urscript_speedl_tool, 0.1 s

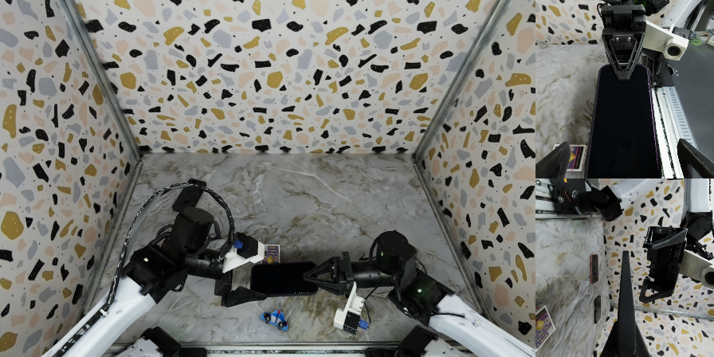R 102 643 265, -98 18 0, -18 -98 1, 8. L -8 624 265, 90 44 0, 1 0 -100, 91. Camera 889, 1 76 65, 100 -1 0

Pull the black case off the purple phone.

speedl(in_tool([0.000, 0.000, 0.000, 0.00, 0.00, 0.00]), a=5) # right
rq_move(255) # right
speedl(in_tool([-0.026, -0.001, 0.015, 0.00, 0.00, 0.00]), a=5) # left
rq_move(1) # left
